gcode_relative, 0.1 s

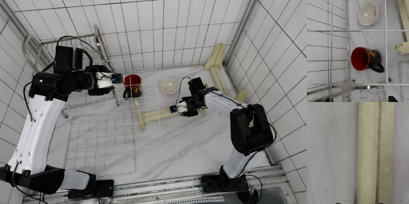R 355 -143 71, 18 43 -88, 93 21 30, 37. L 335 164 373, 58 -48 -66, -76 -2 -65, 52. Camera -100 0 864, 55 0 -83, -4 -100 -3

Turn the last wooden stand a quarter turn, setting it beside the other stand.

T1 G91 G1 X2.2 Y5.6 Z0.8 A-1.7 B3.2 C-0.4 S54.2
T2 G91 G1 X0.2 Y-0.4 Z0.3 A0.0 B0.0 C0.0 S12.0
